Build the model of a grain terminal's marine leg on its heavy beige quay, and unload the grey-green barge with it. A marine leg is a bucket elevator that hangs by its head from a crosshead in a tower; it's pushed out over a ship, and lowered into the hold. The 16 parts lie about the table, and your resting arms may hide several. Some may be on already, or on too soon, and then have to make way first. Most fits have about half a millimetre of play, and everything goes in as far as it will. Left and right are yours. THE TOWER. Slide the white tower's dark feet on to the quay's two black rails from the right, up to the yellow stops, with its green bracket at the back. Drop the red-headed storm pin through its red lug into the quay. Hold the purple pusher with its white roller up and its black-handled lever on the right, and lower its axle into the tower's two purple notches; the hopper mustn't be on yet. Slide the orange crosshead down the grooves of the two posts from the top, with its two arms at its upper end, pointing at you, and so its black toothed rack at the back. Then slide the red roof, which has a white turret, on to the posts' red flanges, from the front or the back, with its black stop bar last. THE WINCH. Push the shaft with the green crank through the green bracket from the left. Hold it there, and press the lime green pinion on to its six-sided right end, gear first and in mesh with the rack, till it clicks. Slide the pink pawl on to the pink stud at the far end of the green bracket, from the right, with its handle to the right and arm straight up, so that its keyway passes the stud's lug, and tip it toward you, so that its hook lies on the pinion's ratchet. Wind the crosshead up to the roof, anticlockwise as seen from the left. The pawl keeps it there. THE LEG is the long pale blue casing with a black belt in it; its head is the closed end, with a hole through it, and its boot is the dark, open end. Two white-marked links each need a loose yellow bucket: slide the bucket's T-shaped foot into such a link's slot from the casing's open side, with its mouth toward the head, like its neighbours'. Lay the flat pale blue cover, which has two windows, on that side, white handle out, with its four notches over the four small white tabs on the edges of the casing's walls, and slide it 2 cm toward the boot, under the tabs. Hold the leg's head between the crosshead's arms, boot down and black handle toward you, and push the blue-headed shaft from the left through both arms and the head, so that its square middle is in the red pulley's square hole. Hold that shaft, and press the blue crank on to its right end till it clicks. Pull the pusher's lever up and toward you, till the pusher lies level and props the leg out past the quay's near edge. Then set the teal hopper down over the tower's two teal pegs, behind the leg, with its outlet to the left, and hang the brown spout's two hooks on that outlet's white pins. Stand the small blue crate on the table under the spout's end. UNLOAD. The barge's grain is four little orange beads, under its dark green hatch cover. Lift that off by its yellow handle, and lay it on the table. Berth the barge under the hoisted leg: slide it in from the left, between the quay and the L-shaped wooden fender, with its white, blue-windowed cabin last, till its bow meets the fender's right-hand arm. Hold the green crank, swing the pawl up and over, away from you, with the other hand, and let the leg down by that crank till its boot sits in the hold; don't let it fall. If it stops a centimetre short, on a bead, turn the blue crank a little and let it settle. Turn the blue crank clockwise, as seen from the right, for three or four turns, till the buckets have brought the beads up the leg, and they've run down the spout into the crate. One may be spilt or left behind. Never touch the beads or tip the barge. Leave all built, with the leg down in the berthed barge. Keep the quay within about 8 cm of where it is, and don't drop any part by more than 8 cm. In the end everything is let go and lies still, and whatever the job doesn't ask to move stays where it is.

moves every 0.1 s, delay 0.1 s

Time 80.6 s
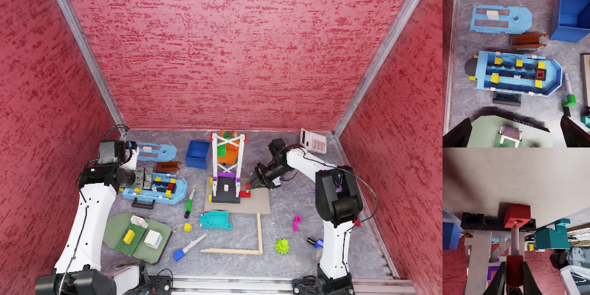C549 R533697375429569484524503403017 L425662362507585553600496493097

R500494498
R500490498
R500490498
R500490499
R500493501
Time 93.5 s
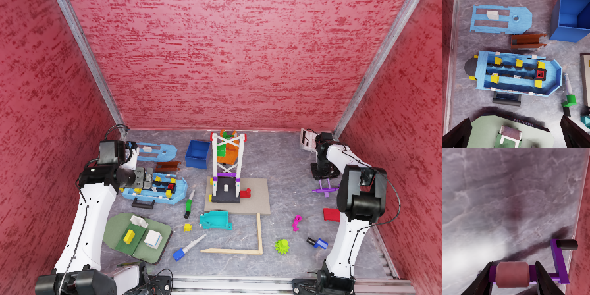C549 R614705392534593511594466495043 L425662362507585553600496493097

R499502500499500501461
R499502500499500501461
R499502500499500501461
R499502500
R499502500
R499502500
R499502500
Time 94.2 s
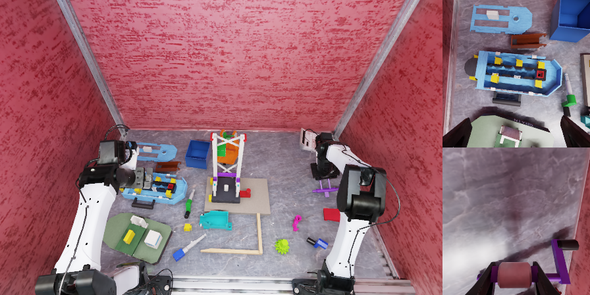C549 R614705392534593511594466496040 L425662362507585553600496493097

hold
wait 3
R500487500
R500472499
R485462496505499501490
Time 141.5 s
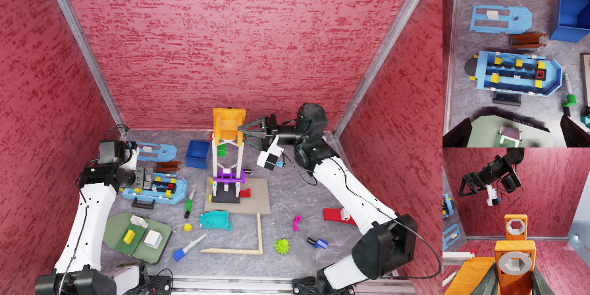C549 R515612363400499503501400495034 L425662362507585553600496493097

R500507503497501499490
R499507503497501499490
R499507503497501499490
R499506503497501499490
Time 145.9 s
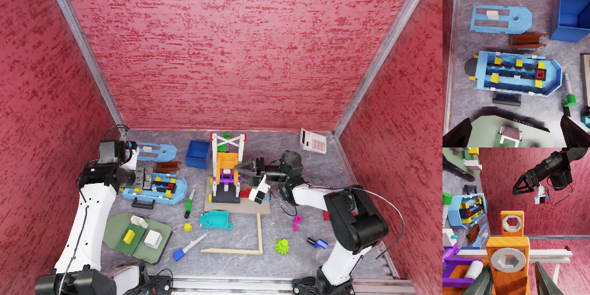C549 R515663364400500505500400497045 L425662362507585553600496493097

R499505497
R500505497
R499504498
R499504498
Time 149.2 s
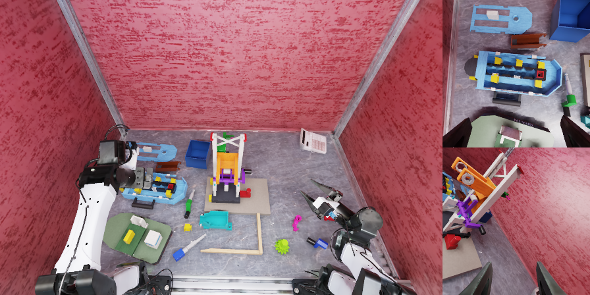C549 R574659348434492575556429542048 L425662362507585553600496493097

R538528494479517517500
R524521495485511513500
R524522495487510513500
R526523494488512512500
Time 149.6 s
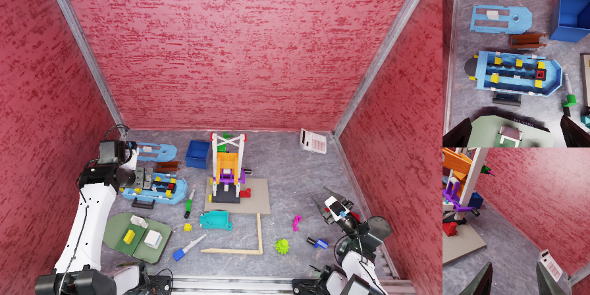C549 R584666347449498586572444541048 L425662362507585553600496493097

R524517495491511510500
R525518494490511510500
R527521494489512511500
R524517494491511509500
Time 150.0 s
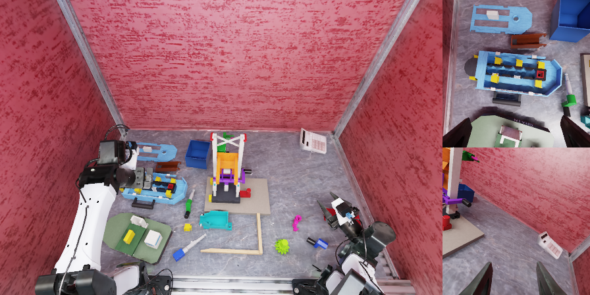C549 R593672346461503592583458536048 L425662362507585553600496493097

R524520494490511509500
R527523494490512509500
R524518495492510507500
R526518495491512507500
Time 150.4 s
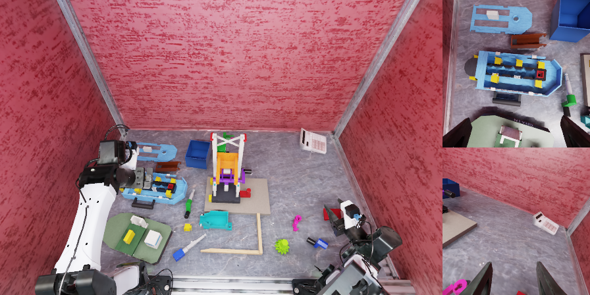C549 R600678345472509596591470530048 L425662362507585553600496493097

R530518495491513507500
R528511496493512503500
R530511497493512503500
R529511498493511503500
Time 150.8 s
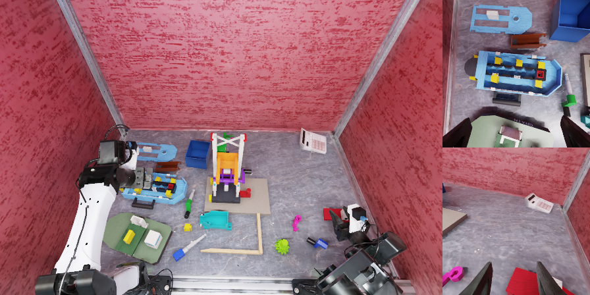C549 R608686343483519597597486519048 L425662362507585553600496493097

R531510498493512503500
R524505499495509500500
R521502499497507499500
R520501499497507499500
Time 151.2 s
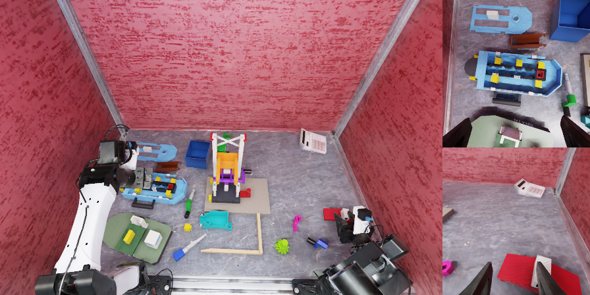C549 R614691342491526596599494511048 L425662362507585553600496493097

R521501499497507500500
R519500500498506499500
R518499500498505498500
R517498501498505498500
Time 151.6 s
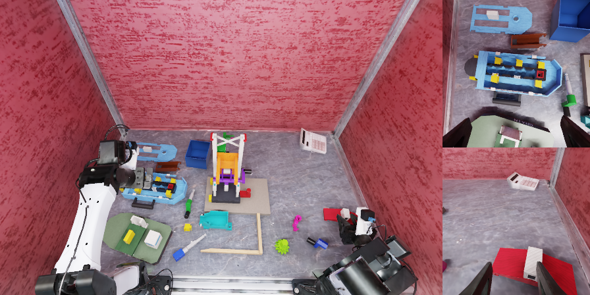C549 R618694341495530595600499505048 L425662362507585553600496493097

R517496501499505497500
R517497501499505498500
R515497500499504498500
R514494501500503497500
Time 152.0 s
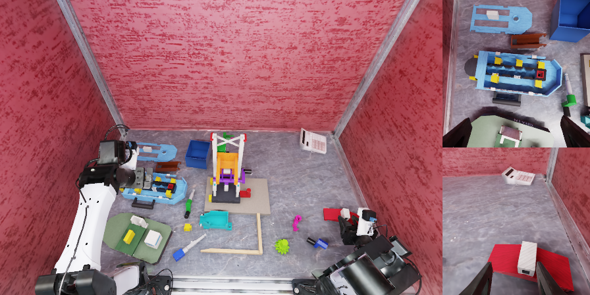C549 R620696341498533594600500502048 L425662362507585553600496493097

R512491502501502496500
R510492502501501497500
R509492501501501497500
R508492501502501497500
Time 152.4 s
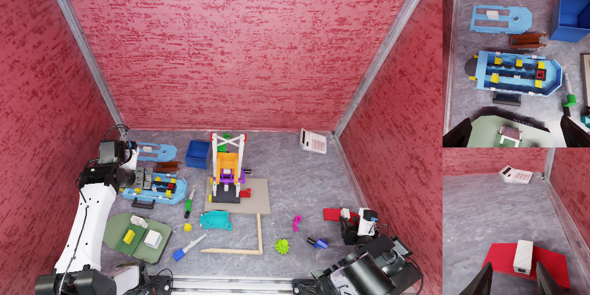C549 R621696341499534594600501500048 L425662362507585553600496493097

R507493501502501497500
R503495501
R502495501
R502496501
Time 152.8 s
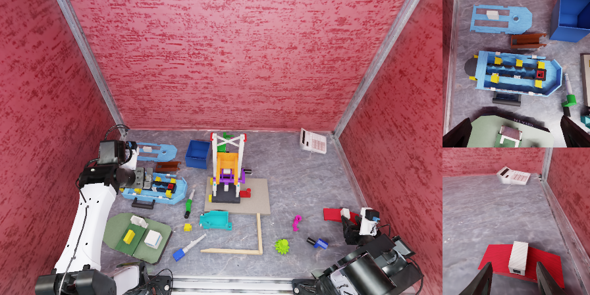C549 R622695341501533594600500499048 L425662362507585553600496493097

R502496501
R501497501
R501498501
hold
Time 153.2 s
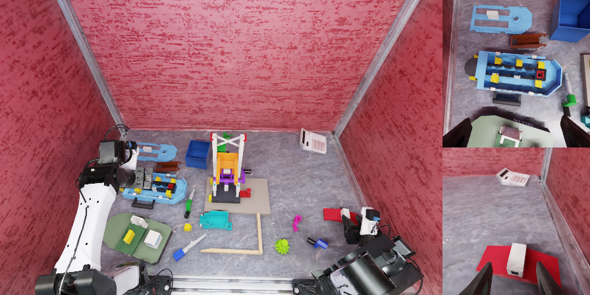C549 R623695341501533595600498499048 L425662362507585553600496493097

hold
hold
hold
R500507506
R500512511
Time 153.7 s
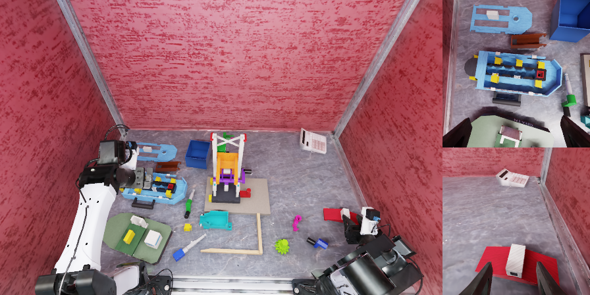C549 R623694341502532595600497499048 L425662362507585553600496493097

R501516513
R501514512
R502511509500503498500
R501509507500503498500
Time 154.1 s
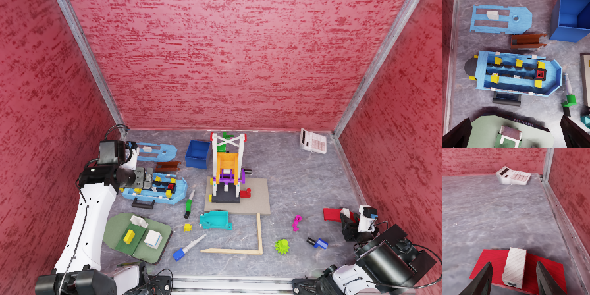C549 R623698345499532595600499501048 L425662362507585553600496493097

R500510505
R499511504
R498510503
R497510502
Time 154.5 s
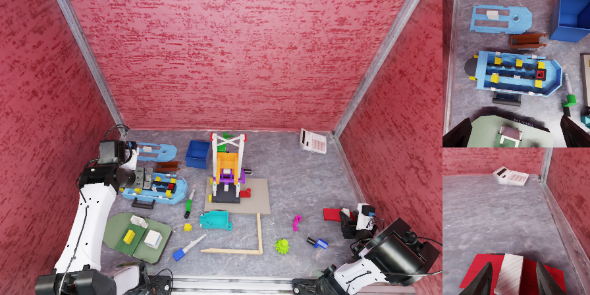C549 R624700348501531595600497499048 L425662362507585553600496493097

R497510502
R496510500
R496509499
R496506498
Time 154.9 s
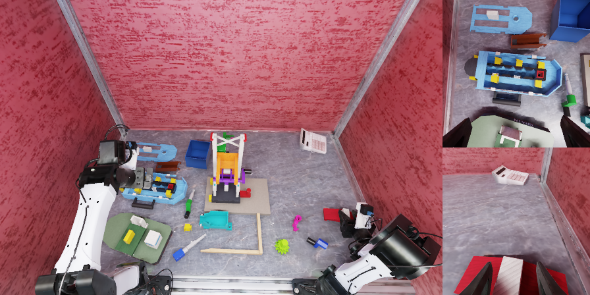C549 R625701349502531595600497499048 L425662362507585553600496493097

R495507498
R495508497
R494509497
R495508497
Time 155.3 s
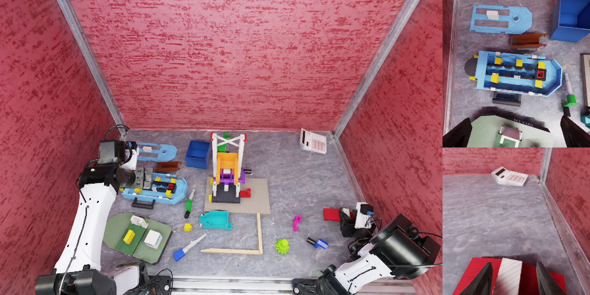C549 R625701349503531595600496499048 L425662362507585553600496493097

R497505498
hold
hold
hold
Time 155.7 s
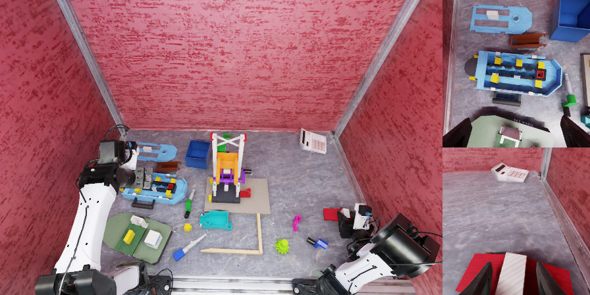C549 R624703349503532595600498498048 L425662362507585553600496493097

R500500500500500500460
R499500500500500500460
R500500500500500500472
R499500500500499500479
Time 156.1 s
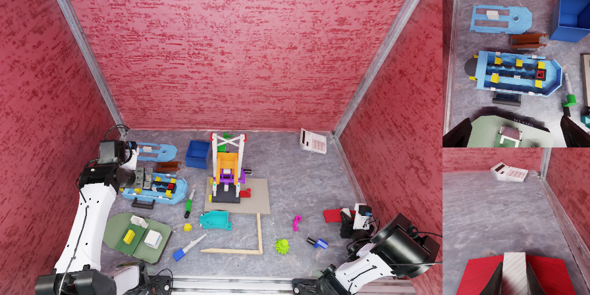C549 R624703349503533594600498498022 L425662362507585553600496493097

R499500500500499500479
R499500500500499500479
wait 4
R499490500 L509511496499500500460
R499481500 L519522492498501500460
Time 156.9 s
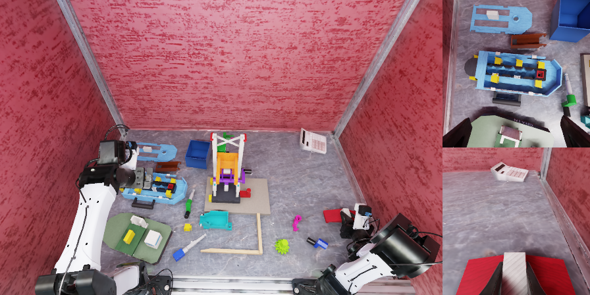C549 R624703349503533594600497498022 L425662362507585553600496493088

R500472501 L527531488498502500464
R502476502 L520522491499500500484
R495478506 L517519494501499501492
R486480508 L518520495501498501500
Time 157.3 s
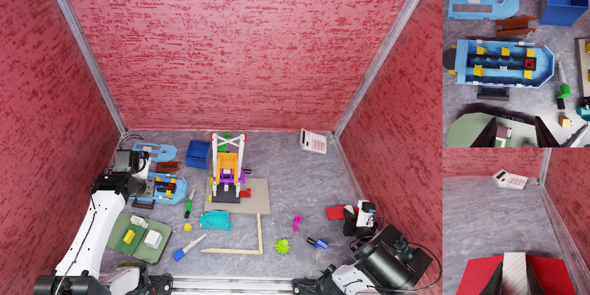C549 R624695349503532595600496498022 L434671358510587548599495488043

R482473512500501501490 L525528491500499501500
R491476510501503500490 L518521493
R491478512500505502490 L516520495501497500500
R487479515499507503490 L517520496502497500500
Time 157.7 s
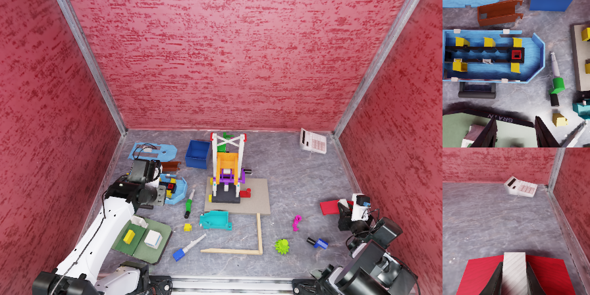C549 R616689352499532595600496502022 L441679354511588546599496485043

R481470520500506501490 L522526492501498500500
R489470517502507500490 L518521494
R494470516502509500490 L517520495501498500500
R491472517501510501490 L519522495501498500500
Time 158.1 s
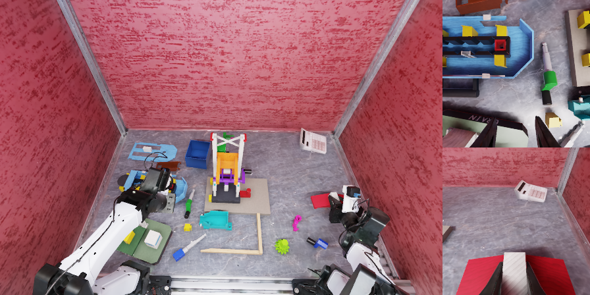C549 R607683356497533594600498504022 L449686351511589544598496483043

R484466520502509500490 L524528492
R491466518504509500490 L518525494499498501500
R495464518504511500490 L517525495499497501500
R493464519504512500490 L519526495500497500500
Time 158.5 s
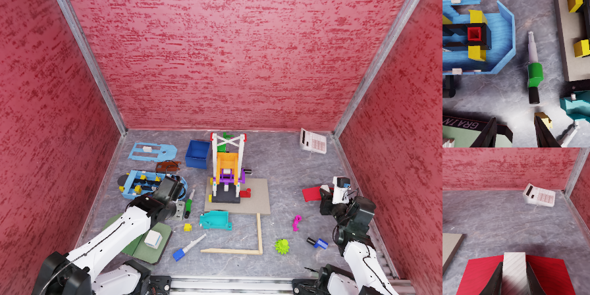C549 R598678361496535593600500504022 L456694348513590542598496480043

R485459522505510500490 L524531492499498500500
R491461518506509500490 L517525493
R494461518506511500490 L508514499501496500500
R493462520505511500490 L500504503503496500500
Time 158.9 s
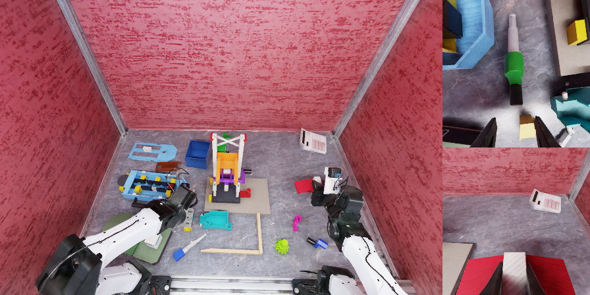C549 R590671366498536593600500503022 L463702345513591540598495479043

R484459523505510501490 L497502503502497501500
R490461519507509501490 L496504500501498502500
R492460519507510501490 L496504499500498502500
R489461519507510501490 L496504498500498502500
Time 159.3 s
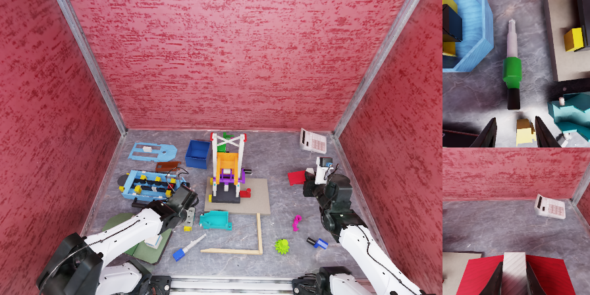C549 R582665371499537593600500501022 L464702346514590542598494481043

R482456523507510502490 L496504498
R487459519508509502490 L497503498
R490459519508510502490 L499502499
R489459519507510502490
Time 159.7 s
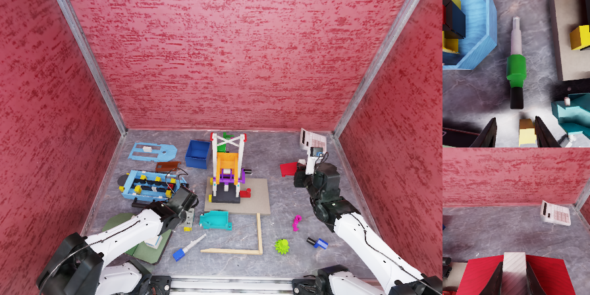C549 R574658377501537593600499499022 L463703345512590542598495482043

R482456523506509502490
R486460518507508503490
R487460518507509503490
R487462518506509503490
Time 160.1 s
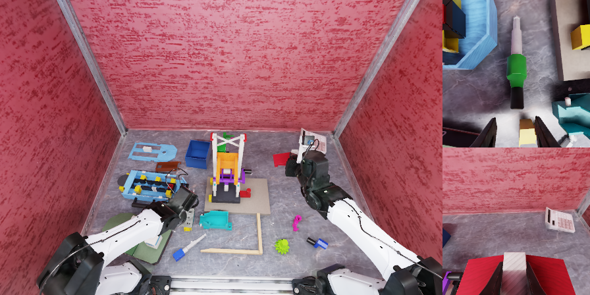C549 R567651382503537593600500497022 L463703345512590542598496482043

R480457522506508503490
R485462517507507503490
R486462516507508503490
R486463517506509502490
